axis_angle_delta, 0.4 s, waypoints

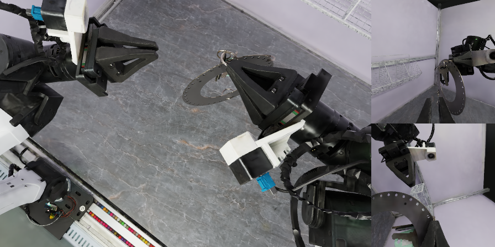R 334 46 457, 2 100 10, 27 -10 96, 2. L 305 172 417, 56 -79 25, -82 -57 6, 9. Camera 169 7 769, 22 16 -96, 58 -81 0

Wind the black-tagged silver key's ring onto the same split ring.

right position: 0.9 -3.2 -2.1; rotation: -0.18 0.95 -0.26 18.4; gripper: 0.0
left position: -0.8 3.5 -3.8; rotation: 0.62 0.60 0.50 12.9; gripper: 1.3
